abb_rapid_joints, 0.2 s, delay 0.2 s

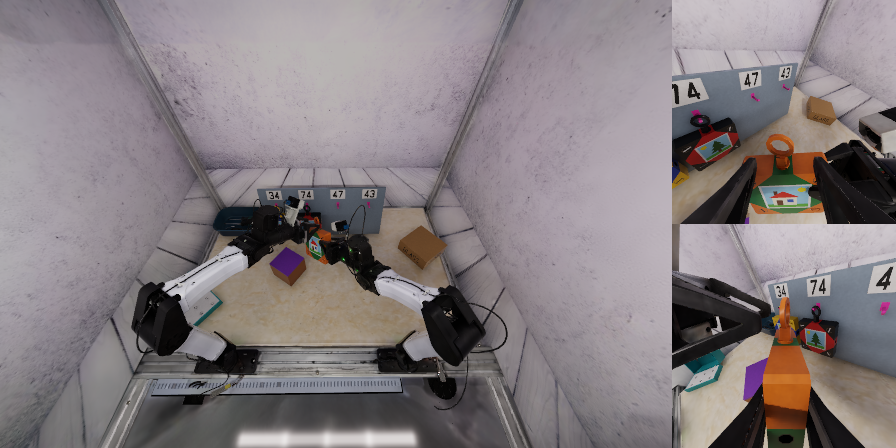R joints 35 81 44 23 -10 17, 345 -27 236, 68 69 -23, 62 -72 -32, 30. L joints -30 85 68 -4 17 -10, 382 25 295, 62 -71 -34, -66 -71 26, 57. Camera -142 -67 893, 66 0 -75, 0 -100 0
T_ROB_R: MoveAbsJ [35.4,80.6,43.6,22.6,-10.5,17.4], vmax, fine, tool0;
T_ROB_R: g_MoveTo 29.9;
T_ROB_L: MoveAbsJ [-30.2,85.4,68.0,-4.1,17.2,-10.4], vmax, fine, tool0;
T_ROB_L: g_MoveTo 56.8;

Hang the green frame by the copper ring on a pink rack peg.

T_ROB_R: g_MoveTo 0.0;
T_ROB_L: MoveAbsJ [-30.5,89.4,69.1,0.0,16.8,-14.3], vmax, fine, tool0;
T_ROB_L: g_MoveTo 56.4;
